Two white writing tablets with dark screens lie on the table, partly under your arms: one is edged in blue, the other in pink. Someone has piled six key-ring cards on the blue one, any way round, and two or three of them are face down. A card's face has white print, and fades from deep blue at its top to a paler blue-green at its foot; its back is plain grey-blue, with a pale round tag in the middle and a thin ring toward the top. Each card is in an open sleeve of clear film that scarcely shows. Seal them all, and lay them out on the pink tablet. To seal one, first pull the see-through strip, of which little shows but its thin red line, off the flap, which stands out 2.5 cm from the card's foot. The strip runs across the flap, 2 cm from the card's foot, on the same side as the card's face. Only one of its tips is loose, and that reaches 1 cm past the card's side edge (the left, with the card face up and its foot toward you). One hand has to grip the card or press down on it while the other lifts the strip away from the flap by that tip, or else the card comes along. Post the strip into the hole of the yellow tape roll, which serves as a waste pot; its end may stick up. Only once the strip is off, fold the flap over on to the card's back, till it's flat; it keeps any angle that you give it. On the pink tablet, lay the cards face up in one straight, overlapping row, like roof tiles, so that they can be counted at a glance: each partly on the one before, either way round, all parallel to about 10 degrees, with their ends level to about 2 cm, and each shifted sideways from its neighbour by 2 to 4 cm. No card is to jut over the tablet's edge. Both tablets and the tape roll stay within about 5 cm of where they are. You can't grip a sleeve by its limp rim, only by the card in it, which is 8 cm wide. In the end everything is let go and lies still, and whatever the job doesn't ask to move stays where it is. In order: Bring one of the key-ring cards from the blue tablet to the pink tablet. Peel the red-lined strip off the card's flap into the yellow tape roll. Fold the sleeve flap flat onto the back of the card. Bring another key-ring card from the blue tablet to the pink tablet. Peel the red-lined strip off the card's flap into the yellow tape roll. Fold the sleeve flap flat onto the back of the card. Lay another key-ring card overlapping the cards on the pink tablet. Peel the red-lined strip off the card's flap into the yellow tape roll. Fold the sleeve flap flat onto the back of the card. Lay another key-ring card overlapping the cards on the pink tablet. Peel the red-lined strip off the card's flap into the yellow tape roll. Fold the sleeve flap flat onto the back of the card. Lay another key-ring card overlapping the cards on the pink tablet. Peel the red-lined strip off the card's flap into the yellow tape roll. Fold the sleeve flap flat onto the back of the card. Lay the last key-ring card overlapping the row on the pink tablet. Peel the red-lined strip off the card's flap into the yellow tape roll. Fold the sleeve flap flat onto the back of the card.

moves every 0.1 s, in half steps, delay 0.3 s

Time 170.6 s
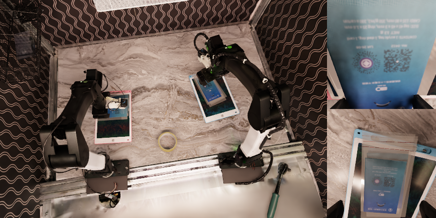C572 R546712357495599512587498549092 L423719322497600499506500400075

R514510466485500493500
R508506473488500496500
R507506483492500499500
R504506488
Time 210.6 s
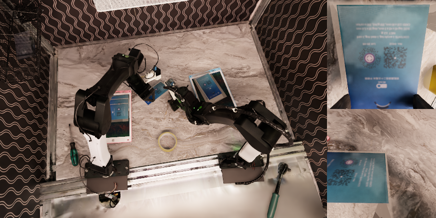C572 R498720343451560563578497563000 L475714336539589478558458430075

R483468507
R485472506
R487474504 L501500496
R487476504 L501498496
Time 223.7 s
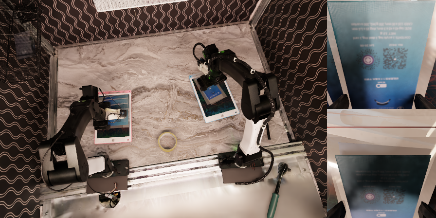C572 R550729355501600499588500547085 L424728314507599511506511401080

R500498500500500500494
R500498500500500500494
R498498500500500500494
R498498500500500500495
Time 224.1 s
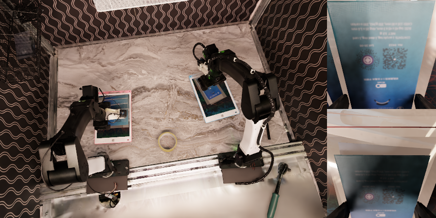C572 R550729355501600499588500547077 L424728314507599511506511401080

R500498500500500500507
hold
hold
hold
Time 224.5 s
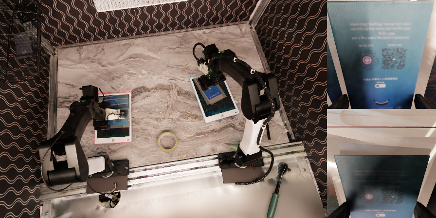C572 R550729355501600499588500547076 L424728314507599511506510401080

hold
R500482500 L500492500500500500512
R500464500 L500484500500500500512
R474448496500512500500 L500468500500500500507
R450436494502526502500 L500456498
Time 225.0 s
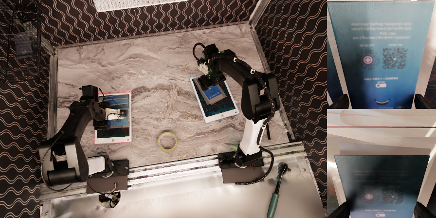C572 R550729355501600499588500547076 L424728314507599511506510401083

R427450486504540503500 L504450503498490498500
R409468475502550502500 L508450503497480495500
R433482479502542502500 L508470499495482495500
R432488483502548502500 L510484500493476495500
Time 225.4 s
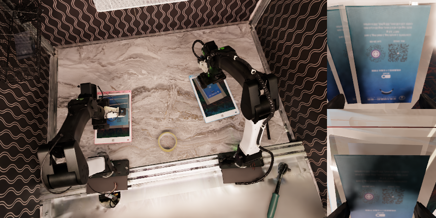C572 R547724355502600498591499542076 L424723316507599512506512401091

R427492486501554504500 L512494504493468493500
R440496492501544504500 L511496506495472495500
R427500486501546504500 L510500512495468493500
R422502483499550504500 L512502514495466493500
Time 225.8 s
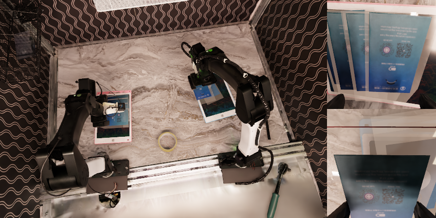C572 R536721352502600498597499525076 L425717317507599513515511402091

R435500489500544502500 L510504512495472495500
R425500486501546504500 L512502516497468493500
R424502482500552502500 L511502518495464493500
R437502486500544502500 L508502515497470495500
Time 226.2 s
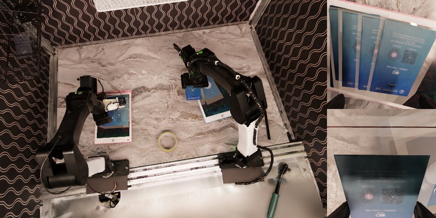C572 R526721350501600499600499505076 L426716319508599513530510405091

R428502484500546502500 L509502518497468495500
R426502482500552502500 L511502518497464493500
R439500486500542502500 L507502517497470495500
R430502481500546502500 L507502519497468495500
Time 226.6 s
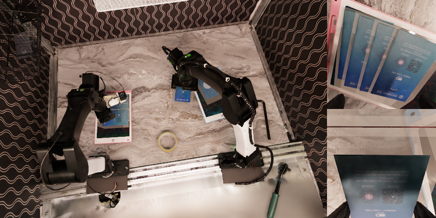C572 R515722348500600499599500486076 L428715322508599513543508410091

R427504478500550502500 L509502520497464493500
R440504484500542502500 L507504517497472495500
R450522484500536502500 L509504520497468495500
R464540486498532500500 L511502522495464495500
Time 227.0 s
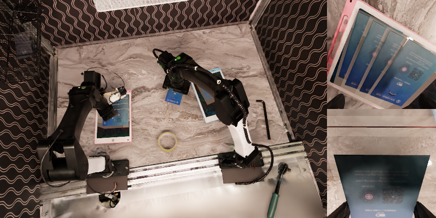C572 R505722346500600500595500467076 L429714324508599514556507418091

R475542494498526500500 L512500526495458493500
R476536496500516502500 L512500526497454493500
R480516501503510505500 L510502524497454493500
R484504501503506505500 L512502524495452493500
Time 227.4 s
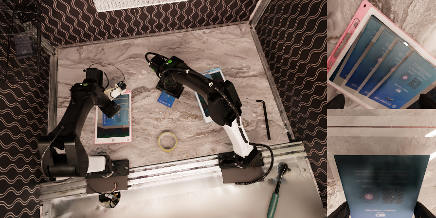C572 R499725344500600499588499453076 L431714327509599514568504427091

R486504498503504505517 L507504521497464495500
R488504496502504502517 L502506514498478498500
R488504496502502502510 L499508506498488500500
R490502496 L497508504498494500500
